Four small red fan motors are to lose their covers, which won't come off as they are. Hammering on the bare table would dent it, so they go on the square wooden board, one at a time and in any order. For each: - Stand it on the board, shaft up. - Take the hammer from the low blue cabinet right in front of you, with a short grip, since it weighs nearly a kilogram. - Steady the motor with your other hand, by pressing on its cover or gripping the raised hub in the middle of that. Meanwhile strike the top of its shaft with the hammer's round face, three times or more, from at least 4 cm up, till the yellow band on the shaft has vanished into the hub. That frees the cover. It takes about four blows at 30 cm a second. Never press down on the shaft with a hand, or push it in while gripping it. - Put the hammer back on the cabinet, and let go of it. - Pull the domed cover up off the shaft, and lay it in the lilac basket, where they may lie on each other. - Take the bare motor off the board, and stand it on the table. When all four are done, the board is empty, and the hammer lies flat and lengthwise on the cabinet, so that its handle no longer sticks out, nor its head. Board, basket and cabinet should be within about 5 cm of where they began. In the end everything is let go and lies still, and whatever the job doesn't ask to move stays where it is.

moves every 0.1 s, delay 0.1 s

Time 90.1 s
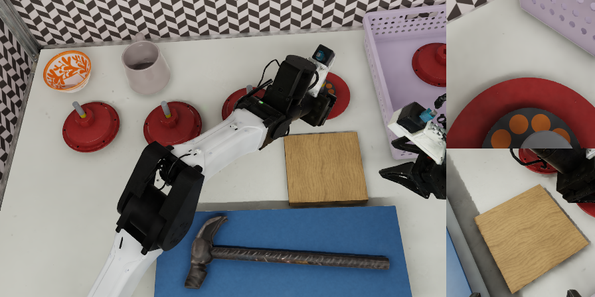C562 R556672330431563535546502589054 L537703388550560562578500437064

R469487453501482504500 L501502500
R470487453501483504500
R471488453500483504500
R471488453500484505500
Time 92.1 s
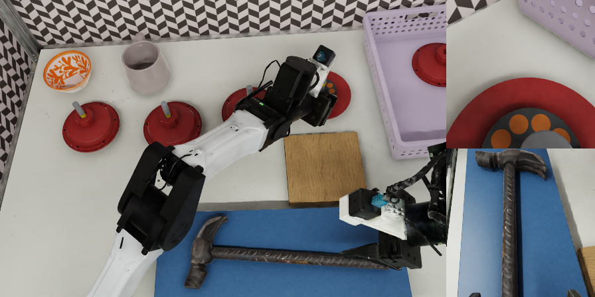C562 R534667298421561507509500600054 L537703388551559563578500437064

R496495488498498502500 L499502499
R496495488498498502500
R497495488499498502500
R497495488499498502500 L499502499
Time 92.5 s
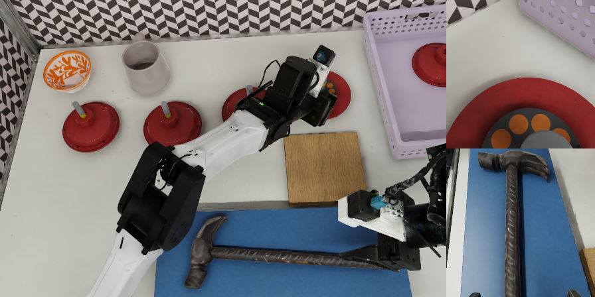C562 R533667297421561507509500600054 L537703388551559563578500437064

R498496489499498502500
R498498491498498502500
R498499494498499502500
R499500496 L499502499
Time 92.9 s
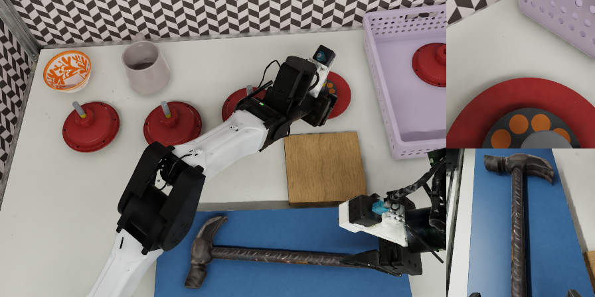C562 R533666295420560506508500600054 L537703388551559563578500437064

R499499498
hold
hold
hold
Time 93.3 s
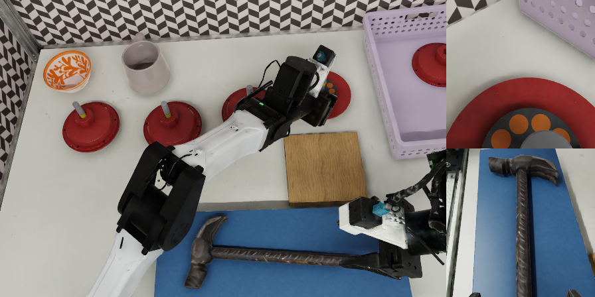C562 R533666294420559505507501600054 L537703388551559563578500437064

hold
L499502499499500501527
L499501499499500501527
L499501499499500500523
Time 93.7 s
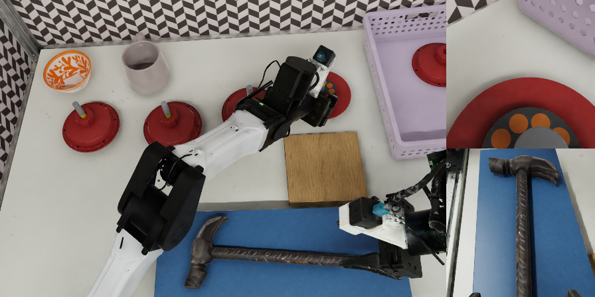C562 R533666294420559505507501600054 L537704388550559563578501437078

L501498500
L502498500
L502498500
L496489495
L491480489
L486473483
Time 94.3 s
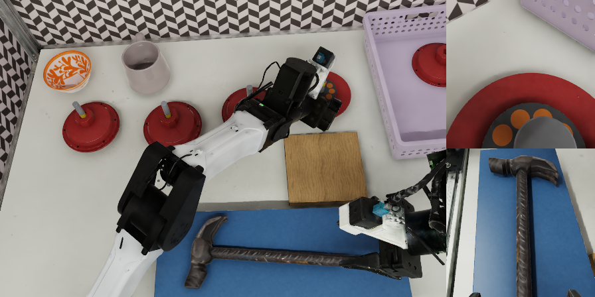C562 R533666294420559505507501600054 L536704387550560563578501437089

L485466481
L485460481503501497500
L486455482505501496500
L486452482506501494500
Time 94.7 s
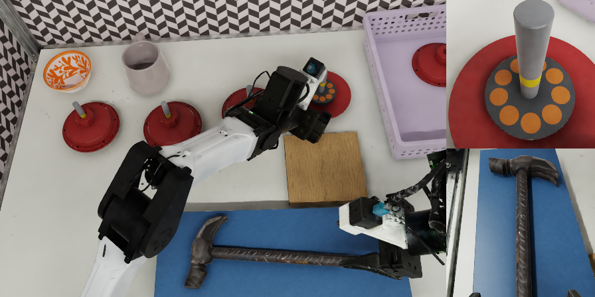C562 R533666294420559505507501600054 L530704378547566559578501437089

L488451484507501493500
L488451485509502491500
L489451485509502491500
L489452486510502490500
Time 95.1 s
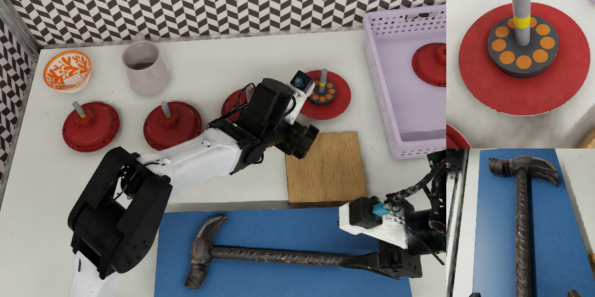C562 R533666294420559505507501600054 L522702368546568557577501436089

L488452488510502490500
L485453491511503490500
L483453495511503489500
L480453501511503489500
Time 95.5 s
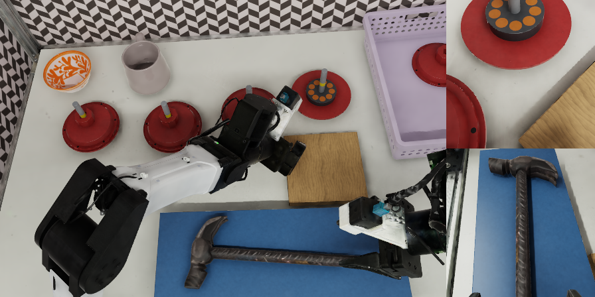C562 R533666294420559505507501600054 L516699359548568555575501434089

L476454507511502490500
L474455512511502490500
L474456514511503491500
L475458516510504491500
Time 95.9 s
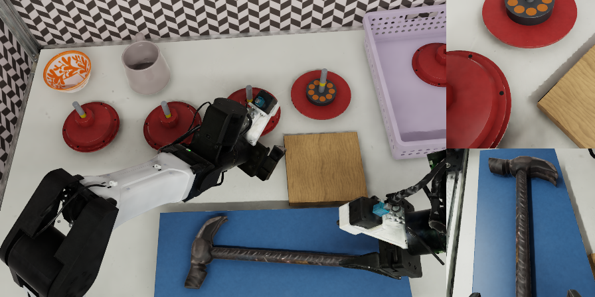C562 R533666294420559505507501600054 L505696357550566555574500433089

L475460518510504491500
L486463515510503492500
L488464514510504493500
L490464514510504493500
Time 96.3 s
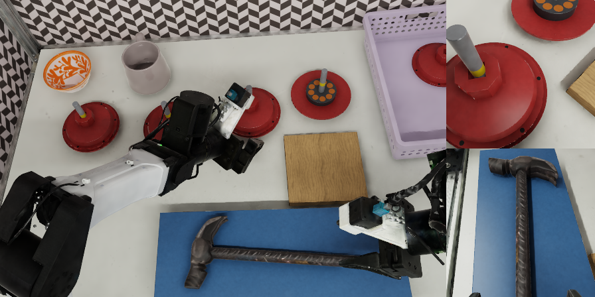C562 R533666294420559505507501600054 L496694360552565556574499432089

L488464515509504493500
L490466514509502493500
L492467512508502494500
L495468510508502494500
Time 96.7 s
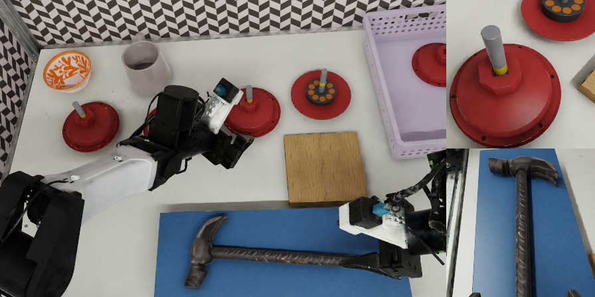C562 R533666294420559505507501600054 L492693362554563555572498431089

L494468510508502495500
L492468511508501495500
L492468511508501495500
L493468510508501495500
